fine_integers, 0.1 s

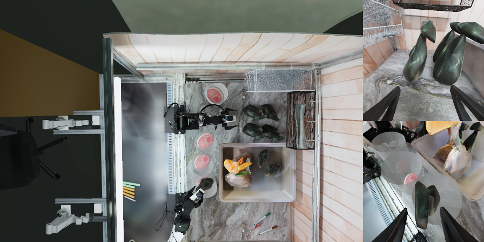R 113 -130 229, 48 55 -69, 77 -64 2, 59. L 372 310 105, 98 4 -20, 5 -100 4, 95. Camera 44 358 2020, -1 -3 -100, 100 -2 -1
11331,-12959,22944,-23745,-11221,-10382,5945,37165,31034,10492,24304,1075,19853,9465

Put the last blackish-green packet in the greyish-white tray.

12098,-11445,22730,-23183,-11055,-10610,5974,37165,31035,10495,24293,1073,19866,9480
